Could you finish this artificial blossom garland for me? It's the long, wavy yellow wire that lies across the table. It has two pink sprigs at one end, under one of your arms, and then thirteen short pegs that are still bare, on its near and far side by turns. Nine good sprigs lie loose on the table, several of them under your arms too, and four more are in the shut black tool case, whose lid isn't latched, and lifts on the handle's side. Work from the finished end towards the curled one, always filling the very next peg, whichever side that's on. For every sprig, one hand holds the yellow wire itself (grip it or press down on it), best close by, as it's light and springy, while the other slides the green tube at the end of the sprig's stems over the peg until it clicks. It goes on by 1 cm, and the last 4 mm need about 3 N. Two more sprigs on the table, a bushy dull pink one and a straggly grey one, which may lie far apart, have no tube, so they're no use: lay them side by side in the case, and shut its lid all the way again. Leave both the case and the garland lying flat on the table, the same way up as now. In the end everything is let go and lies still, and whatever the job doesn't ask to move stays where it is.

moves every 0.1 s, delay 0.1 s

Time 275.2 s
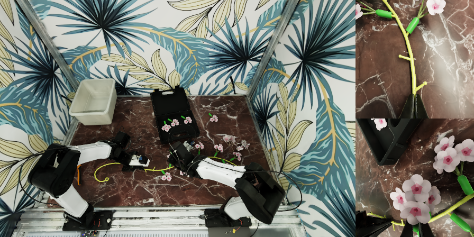C553 R493708341459577549576558471009 L463719331564577490481504402004

R455496512515490510500 L496512489495501503496
R464491513513493509500 L496512489494501503496
R471491513512495509500 L496512489494502503496
R477497509509496508500 L496512489494502503496
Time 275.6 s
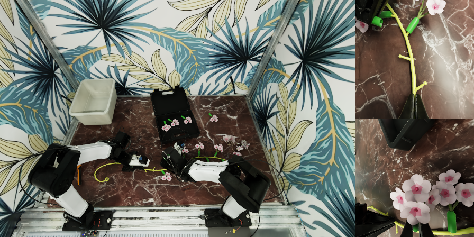C553 R484712341452572551575563482009 L463719331564576490481504402004

R481501507507497507500 L496512489495502503496
R485503506506498505500 L496512489495502503496
R483494508507498507500 L496512489495501503496
R486490508507499506500 L496512489494502503496
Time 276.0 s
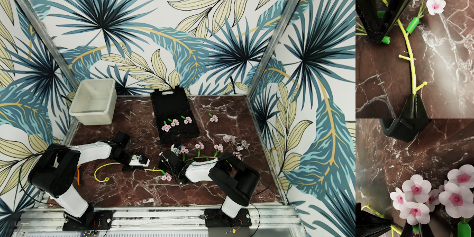C553 R481717341450571550575564484009 L463719331564576490481504402004

R488490506506499506500 L496512489494502503496
R488489504506499506500 L497512489495502503496
R488491502505500505500 L496512489494501503496
R488492501505500504500 L496512489494501503496
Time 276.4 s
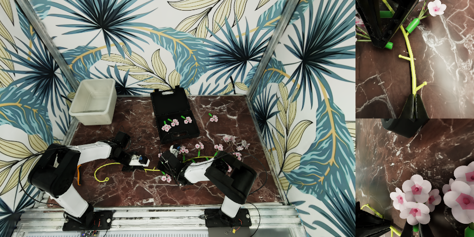C553 R479718340448569550574566487009 L463719331564576490481504402004

R489493501504501504500 L496512489494502503496
R492493503504501504500 L496512489495502503496
R495492504503502504500 L496512489495501503496
R495493504503501503500 L496512489494501503496
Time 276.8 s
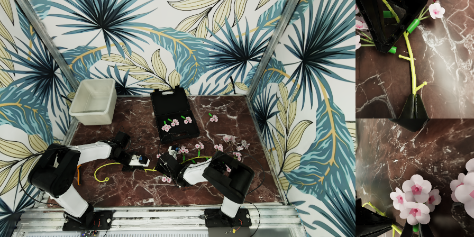C553 R478718339447567551573567488009 L463719331564576490481504402004

R495493504502501503500 L496512489494501503496
R495493504502501503500 L496512489494502503496
R495493504502501503500 L496512489494501503496
R495493504502501503500 L496512489495501503496
R495493504502501503500 L496512489495501503496
R496493503502501502500 L496512489494501503496
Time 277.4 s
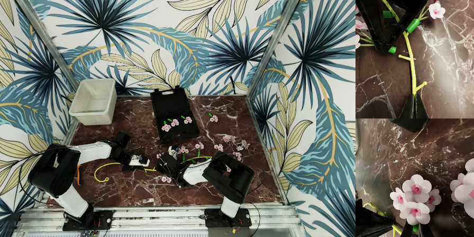C553 R478718339447567552573567488009 L463719331564576490481504402004

R496494503502500502500 L496512489494502503496
R496494503 L496512489495502503496
R496494503 L496512489495501503496
R496495503 L496512489495501503496
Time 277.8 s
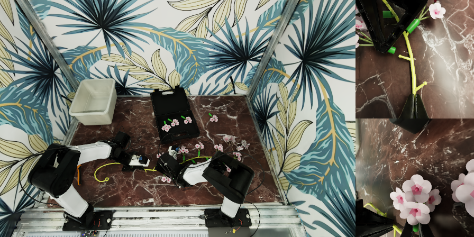C553 R478718340447566553573568488009 L463719331564576490481504402004

R496495503 L496512489494502503496
R497495502 L497512489494502503496
R497496502 L496512489494502503496
R497496502 L496512489495501503496
R497496502 L496512489495501503496
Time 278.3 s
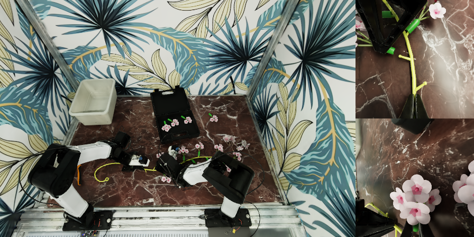C553 R478718340446566553572568488009 L463719331564576490481504402004

R498497501 L496512489494502503496
R498497501 L497512489494502503496
R499498501 L497512489494502503496
R503504498 L496512489494502503496
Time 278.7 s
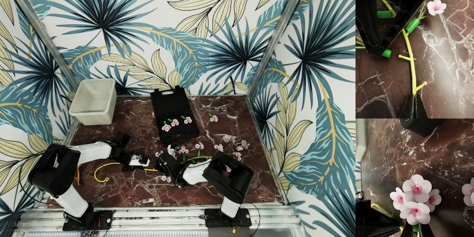C553 R476715341445563554570570490009 L463719331564576490481504402004

R506507496498500497500 L496512489495502503496
R506507496498500497500 L496512489495501503496
R506507496498500497500 L496512489495501503496
R504508494498500497500 L496512489494502503496
R502508492 L496512489494502503496
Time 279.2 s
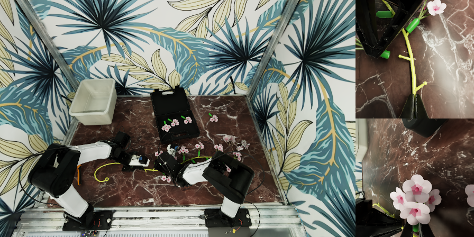C553 R476715341445564554570570489009 L463719331564576490481504402004

R501508492 L497512489495502503496
R502507494 L496512489495501503496
R504507497 L496512489494502503496
R505507498 L496512489494502503496
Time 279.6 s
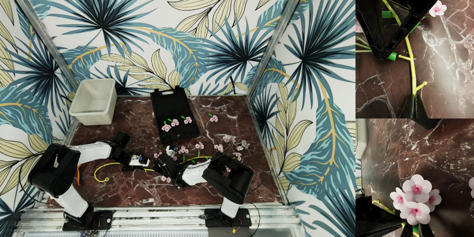C553 R475716339444564553571570490009 L463719331564576490481504402004

R505508498 L497512489494502503496
R505508498 L496512489495501503496
R505508498 L496512489495501503496
R505506499 L496512489494502503496
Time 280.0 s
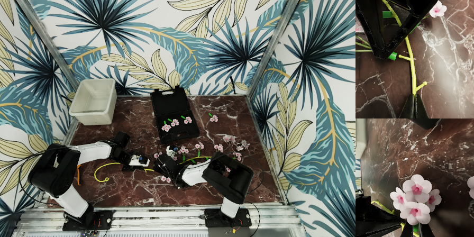C553 R475716339445565553571570490009 L463719331564576490481504402004

R503504500 L497512489494502503496
R503503499 L496512489494502503496
R502503499 L496512489495501503496
R502503499 L496512489495502503496
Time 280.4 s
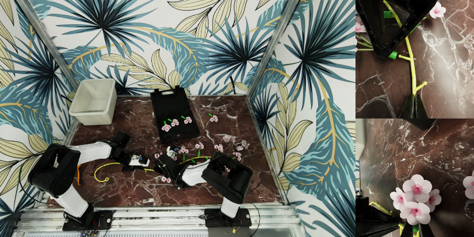C553 R475717339445564554571570489009 L463719331564576490481504402004

R502503499 L496512489494502503496
R502503498 L496512489494501503496
R502503499 L497512489495502503496
R501503499 L496512489495502503496
R501503499 L496512489495501503496
R501503499 L497512489494501503496
R501503499 L497512489494502503496
R501503499 L497512489494502503496
R501503499 L496512489495502503496
R501502499 L496512489495501503496
R501502499 L497512489494501503496
R501502499 L497512489494501503496
R501502499 L497512489494502503496
R501502499 L496512489495502503496
R500503496498499500500 L496512489495501503496
R499504493497497500500 L496512489494501503496
R498505491495496500500 L497512489494501503496
R498505491495496500500 L497512489494501503496
R498505491496496499500 L497512489495501503496
R498505492496497499500 L497512489495501503496
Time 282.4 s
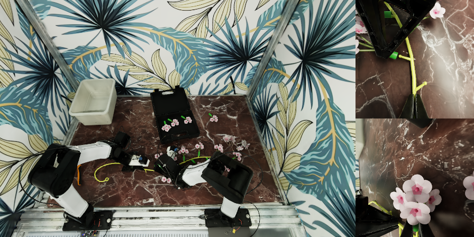C553 R475717339444565552571570489009 L463719331564576490480504402004

R499504492497497499500 L497512490495501503496
R498504492497497499500 L497512490495501503496
R499504493497497499500 L497512490495501503496
R499504493497497499500 L497512490495501503496
R499504493497497499500 L497512490495501503496
R499504493497497499500 L497512490495501503496
R498504492496497500500 L497512490495501503496
R497504492496496500500 L497512490495501503496
R497504492496496500500 L497512490495501503496
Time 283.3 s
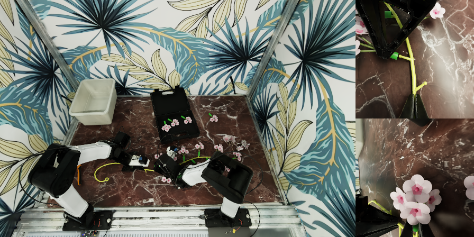C553 R475717338444565551571570489009 L463719331564576490480504402004

R498504492496496500500 L497512490495501503496
R498504492496497500500 L497512490495501503496
R498504492497497499500 L497512490495501503496
R498504493497497499500 L497512490495501503496
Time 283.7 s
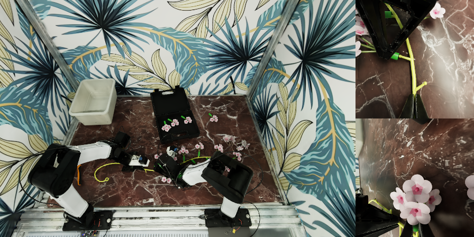C553 R475717338443565550571570489009 L463719331564576490480504402004

R498504493497497499500 L497512490495501503496
R498504493497497499500 L497512490495501503496
R498504493497497499500 L496512490495501503496
R498504493496497500500 L497512490495501503496
R498504493496497500500 L497512490495501503496
R498504493496497500500 L497512490495501503496
R498504493497497499500 L497512490495501503496
R498504493497498499500 L497512490495501503496
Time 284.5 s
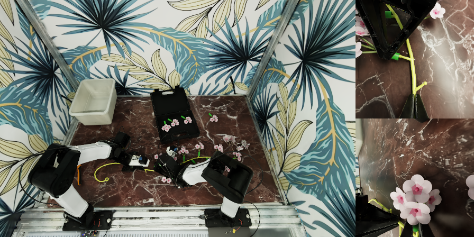C553 R475717338443565549570570489009 L463719331564576490480504402004

R498504493497498499500 L496512490495501503496
R498503493497498499500 L496512490495501503496
R498503493497498499500 L497512490495501503496
R498503493497498500500 L497512490495501503496
R498503494497498500500 L497512490495501503496
R501500500498498499500 L496512490495501503496
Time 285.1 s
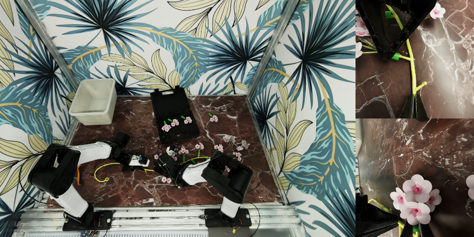C553 R475717338443566549571570488009 L463719331564576490480504402004

R503498506 L496512490495501503496
R503498506 L497512490495501503496
R504496508 L496512490495501503496
R506495510 L496512490495501503496
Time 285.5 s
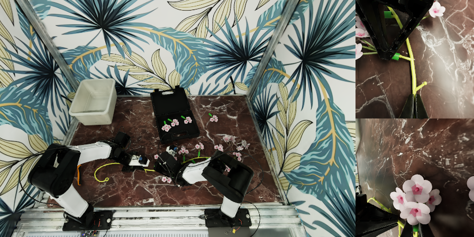C553 R475718338442567546571569489009 L463719331564576490480504402004

R507494512 L497512490495501503496
R504495507 L497512490495501503496
R500496500 L496512490495501503496
R498496498 L496512490495501503496
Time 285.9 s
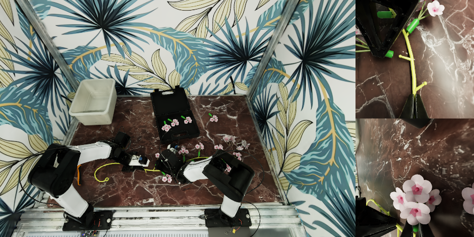C553 R476718340442567546572569489009 L463719331564576490480504402004

R498497497 L497512490495501503496
R497498495 L497512490495501503496
R497498495 L496512490495501503496
R498498496 L497512490495501503496
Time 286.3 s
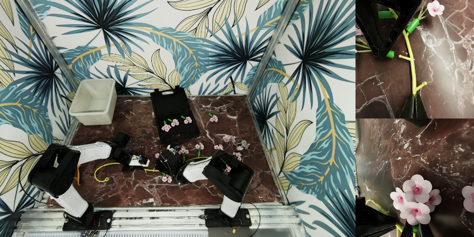C553 R476718339443568546572568489009 L463719331564576490480503402004

R499497498 L497512490495501503496
R499497498 L496512490495501503496
R499497498 L496512490495501503496
R499497498 L496512490495501503496
R499498499 L496512490495501503496
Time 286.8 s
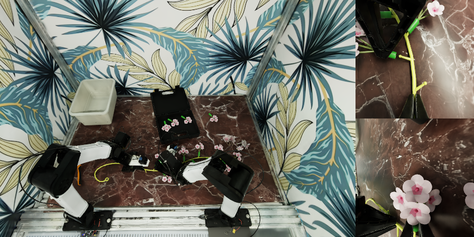C553 R476718339443568546572568489009 L463719331564576490480503402004

R499498499 L497512490495501503496
R500498499 L497512490495501503496
R500498499 L497512490495501503496
R500498499 L496512490495501503496
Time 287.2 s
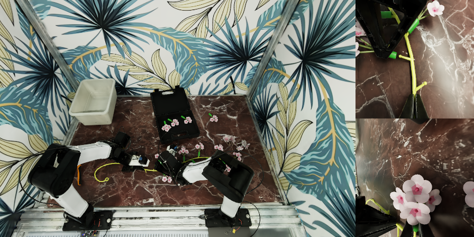C553 R476718339443568547572569488009 L463719331564576490480503402004

R499498500 L496512490495501503496
R499498501 L496512490495501503496
R499498501 L497512490495501503496
R499498501 L497512490495501503496
R500498501 L497512490495501503496
R500498501 L496512490495501503496
R500498501 L496512490495501503496
R499498501 L497512490495501503496
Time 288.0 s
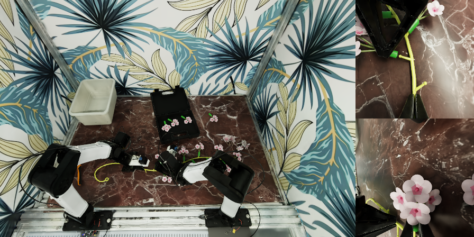C553 R476718338443568546572568488009 L463719331564576490480503402004

R499498501 L497512490495501503496
R499498501 L497512490495501503496
R499498501 L497512490495501503496
R499498501 L497512490495501503496
R499498501 L496512490495501503496
R499498501 L496512490495501503496
R499498501 L497512490495501503496
R499498501499502498500 L496512490495501503496
R499498501497503495500 L497512490495501503496
R498498501494505491500 L497512490495501503496
R499498502491508487500 L497512490495501503496
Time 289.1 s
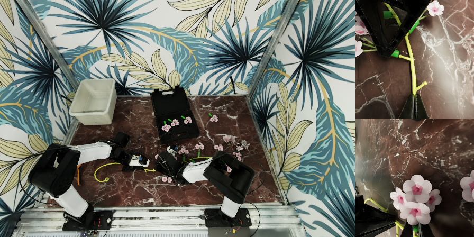C553 R476718338446572545574565485009 L463719331564576490480503402004

R500498502491509486500 L497512490495501503496
R502499504492509486500 L496512490495501503496
R501500503495506491500 L497512490495501503496
R501503503497504494500 L496512491495501503496
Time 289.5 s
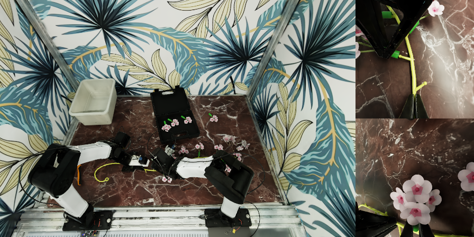C553 R475716337457580541580555475009 L463719331564576490480503402004

R503505503499503496500 L496512491495501503496
R500503505501502497500 L497512491495501503496
R500503506502502498500 L497512491495501503496
R499503506502501498500 L496512491495501503496
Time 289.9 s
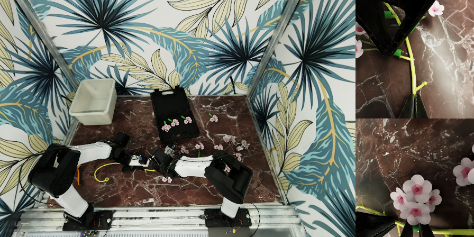C553 R476717337460583539581552472009 L463719331564576490480503402004

R499503506502501498500 L496512491495501503496
R499503506 L497512490495501503496
R499503506 L497512490495501503496
R499503506 L497512490495501503496
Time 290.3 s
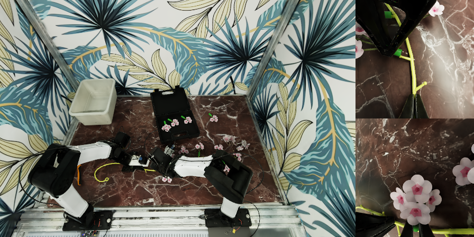C553 R476717337461583539581551472009 L463719331564576490480503402004

R499503506 L497512490495501503496
R502499508 L496512490495501503496
R505495510 L496512490495501503496
R507496515 L497512490495501503496
R506497518 L497512490495501503496
R505496519 L496512490495501503496
R497497512503499502500 L497512490495501503496
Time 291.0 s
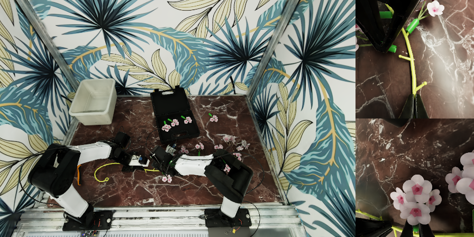C553 R479717340464584540582549470009 L463719331564576490480503402004

R491498505503498502500 L497512490495501503496
R489498503502498503500 L497512491495501503496
R488498500503498503500 L497512490495501503496
R487496500503499504500 L497512490495501503496
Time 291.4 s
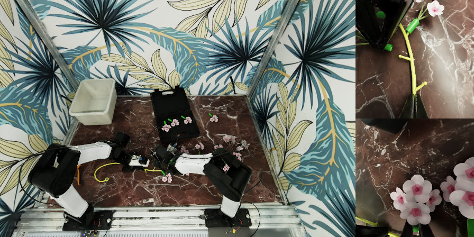C553 R480719340465585539583547470009 L463719331564576490480503402004

R487495500503499504500 L496512490495501503496
R490496502503500504500 L497512491495501503496
R492496504503500503500 L497512491495501503496
R493496505503501503500 L497512490495501503496
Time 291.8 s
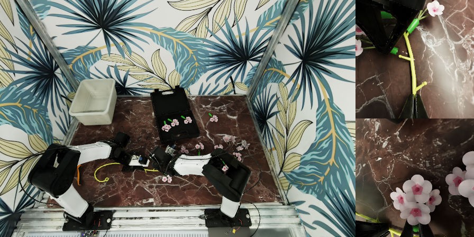C553 R478719338464585539583548471009 L463719331564576490480503402004

R494496505503500503500 L497512490495501503496
R494496505503500503500 L496512490495501503496
R494496505503500503500 L497512491495501503496
R495496505503500502500 L497512491495501503496
R496497503 L497512491495501503496
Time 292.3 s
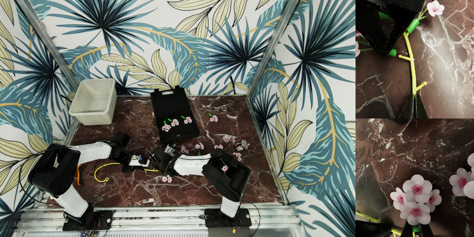C553 R477718339463584541582550472009 L463719331564576490480503402004

R498499501 L497512491495501503496
L497512490495501503496
L496512491495501503496
L497512490495501503496
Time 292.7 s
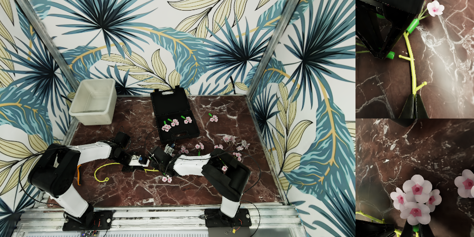C553 R476718340462583542581551472009 L463719331564576490480503402004

L497512490495501503496
L497512491495501503496
R500501497 L497512491495501503496
R500501495 L497512490495501503496
R500501495 L497512491495501503496
R501501497 L497512491495501503496
R502501498 L497512491495501503496
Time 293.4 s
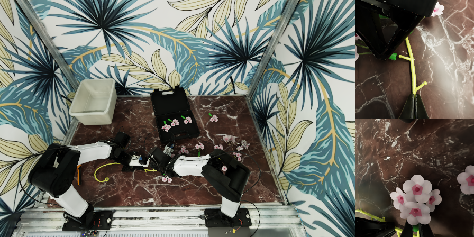C553 R475718339462583542582551473009 L463719331564576490480503402004

R503501499 L497512491495501503496
R503501499 L496512490495501503496
R503501499 L497512490495501503496
R503501499 L497512490495501503496
R502501499 L496512491495501503496
L497512491495501503496
L496512491495501503496
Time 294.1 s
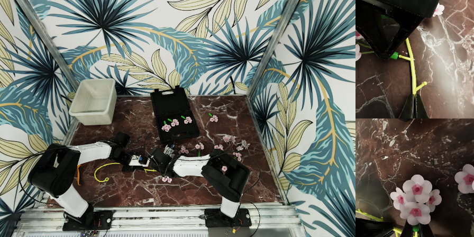C553 R476718338462583541582551473009 L463719331564576490480503402004

L496512490495501503496
R499500497498499501500 L497512490495501503496
R497501495497498501500 L497512490495501503496
R496501492495497502500 L496512490495501503496
R496501492495497502500 L496512490495501503496
R496501494496497501500 L497512491495501503496
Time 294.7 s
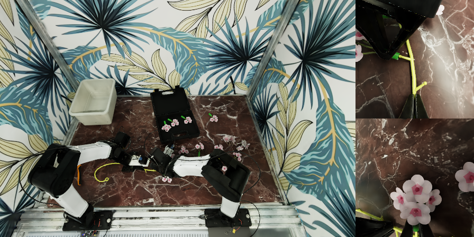C553 R475718337461583539582551472009 L463719331564576490480503402004

R497501495497498501500 L497512490495501503496
R498500497 L497512490495501503496
R498500497 L496512490495501503496
R498500497 L497512491495501503496
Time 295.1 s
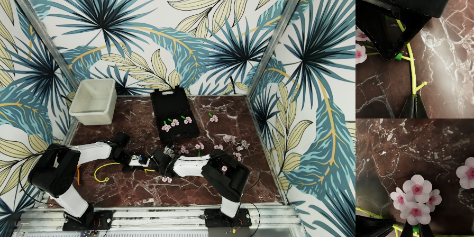C553 R475719337461584538582551472009 L463719331564576490480503402004

R498500498 L497512490495501503496
L497512490495501503496
L496512491495501503496
R498500494500500499500 L496512491495501503496
R497501489502501499500 L497512491495501503496
R495504481499498499500 L498511494496501503496
